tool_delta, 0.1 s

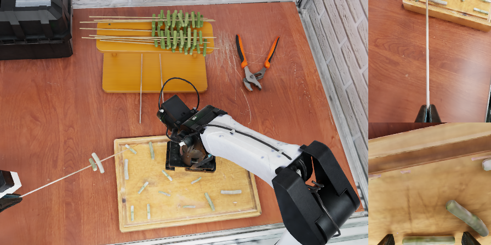R 95 837 256, 0 100 0, 100 0 -3, 64. L -280 768 149, 62 71 33, 47 0 -88, 1. Camera 872, 9 91 40, 99 -10 0

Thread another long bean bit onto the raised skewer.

R499500502500499499494 L500500500500500500499
